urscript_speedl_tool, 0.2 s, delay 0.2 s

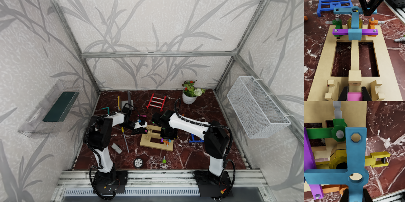R 110 796 333, 17 98 -3, 97 -18 -19, 16. L -56 816 394, 85 50 -16, -18 0 -98, 16. Camera 888, -1 77 64, 100 1 0

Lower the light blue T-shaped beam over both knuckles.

speedl(in_tool([0.001, -0.014, 0.000, 0.00, 0.00, 0.00]), a=5) # right
rq_move(255) # right
speedl(in_tool([0.000, 0.000, 0.000, 0.00, 0.00, 0.00]), a=5) # left
rq_move(231) # left
